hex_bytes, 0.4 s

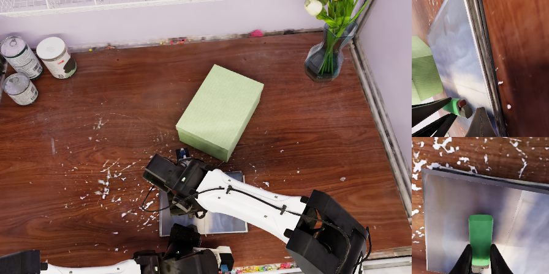R -54 826 221, -8 99 15, 98 4 20, 23. L -49 841 156, 22 70 67, -22 71 -67, 0. Camera 874, -2 90 43, 100 2 0

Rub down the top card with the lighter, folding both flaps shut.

7DA9198017D27EC7F4FFF7FA8087F17FB7F57F9FFF
